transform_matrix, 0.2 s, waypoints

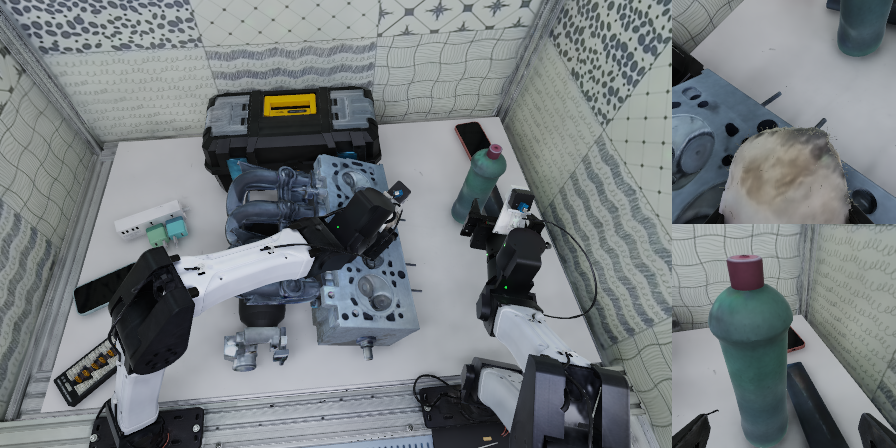R 331 -400 163, 95 -28 -17, -28 -96 0, 87. L 338 -156 138, 63 -43 -64, -71 -65 -27, 55. Camera -90 -45 826, 53 -3 -85, -8 -100 -1
right matrix: 0.162 -0.282 0.946 0.331 -0.052 -0.960 -0.277 -0.400 0.985 -0.004 -0.170 0.163; gripper: 0.087
left matrix: 0.298 -0.715 0.633 0.338 -0.629 -0.646 -0.434 -0.156 0.719 -0.269 -0.641 0.138; gripper: 0.055

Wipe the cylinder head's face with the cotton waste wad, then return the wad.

right matrix: 0.166 -0.275 0.947 0.331 -0.044 -0.962 -0.271 -0.400 0.985 0.003 -0.172 0.163; gripper: 0.088
left matrix: 0.331 -0.730 0.598 0.376 -0.692 -0.619 -0.372 -0.141 0.641 -0.291 -0.710 0.100; gripper: 0.050
